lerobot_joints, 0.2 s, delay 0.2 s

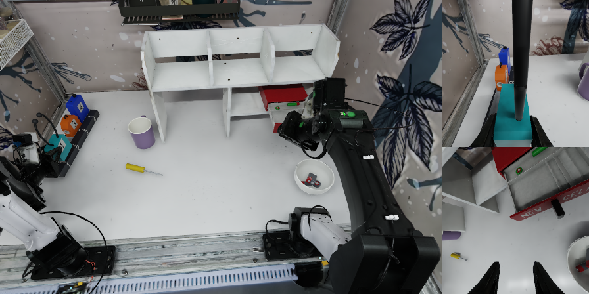R joints -6 48 52 -53 -16 25, 242 -288 207, 64 20 -74, -25 -86 -45, 37. L joints 41 91 12 66 46 10, 318 424 115, 98 -9 -16, -9 -100 -2, 34. Camera -227 -69 712, 65 -5 -76, -8 -100 -1
{"right_j1.pos": -6.4, "right_j2.pos": 48.5, "right_j3.pos": 51.7, "right_j4.pos": -53.3, "right_j5.pos": -15.8, "right_j6.pos": 24.6, "right_grip.pos": 37, "left_j1.pos": 41.5, "left_j2.pos": 90.7, "left_j3.pos": 12.1, "left_j4.pos": 65.7, "left_j5.pos": 46.0, "left_j6.pos": 10.5, "left_grip.pos": 34}

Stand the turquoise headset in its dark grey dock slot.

{"right_j1.pos": -21.9, "right_j2.pos": 41.9, "right_j3.pos": 43.0, "right_j4.pos": -44.2, "right_j5.pos": -25.3, "right_j6.pos": 3.8, "right_grip.pos": 36, "left_j1.pos": 42.2, "left_j2.pos": 91.7, "left_j3.pos": 11.0, "left_j4.pos": 65.6, "left_j5.pos": 45.3, "left_j6.pos": 9.6, "left_grip.pos": 0}
